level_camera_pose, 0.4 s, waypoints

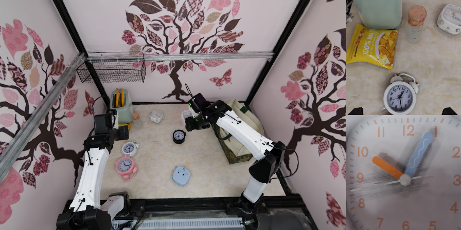R 103 638 452, -23 91 35, 95 13 27, 68. L -282 641 427, -6 72 69, 100 0 9, 70. Camera 891, 0 77 64, 100 1 0
R526660363477591535595513527068 L430660357494572569600500509070

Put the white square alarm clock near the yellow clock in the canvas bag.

R565651367474592529593516532043 L430660357494572569600500508070
